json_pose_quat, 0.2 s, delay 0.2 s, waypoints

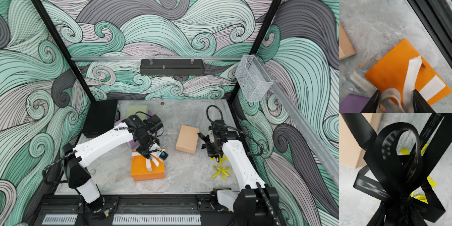R 230 -307 137, 25 -6 -97, 9 -99 8, 35. L 188 21 187, -9 -21 -97, -79 61 -6, 44. Camera -129 -65 882, 65 0 -76, -1 -100 0
{"right": {"position": [0.230, -0.307, 0.137], "rotation": [0.036, 0.991, 0.049, 0.122], "gripper": 0.035}, "left": {"position": [0.188, 0.021, 0.187], "rotation": [0.086, 0.436, -0.892, 0.075], "gripper": 0.044}}

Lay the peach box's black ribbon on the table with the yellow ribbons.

{"right": {"position": [0.199, -0.356, 0.117], "rotation": [0.021, 0.994, 0.027, 0.108], "gripper": 0.029}, "left": {"position": [0.177, -0.029, 0.197], "rotation": [0.091, 0.440, -0.889, 0.088], "gripper": 0.037}}
